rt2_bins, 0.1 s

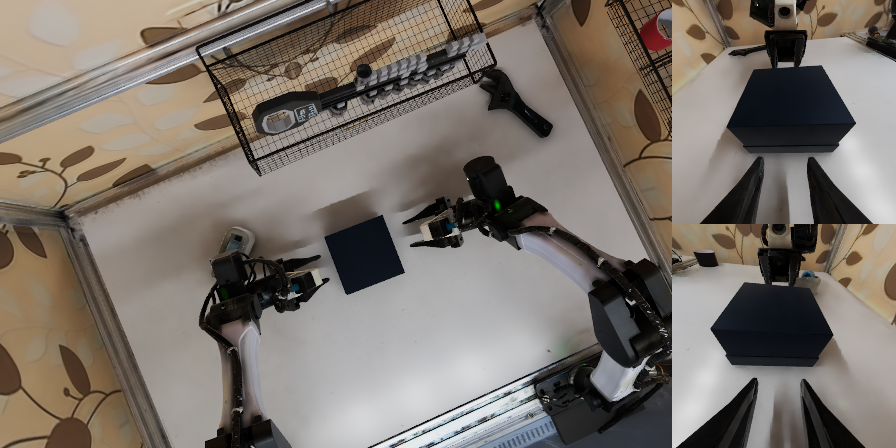R 421 -100 45, 10 91 -40, 99 -9 5, 41. L 429 107 51, -2 -91 -41, -100 6 -7, 41. Camera 451 61 976, 5 -3 -100, -40 -91 0

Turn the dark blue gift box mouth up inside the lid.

0 128 128 128 128 128 128 146 128 128 129 128 128 127 147
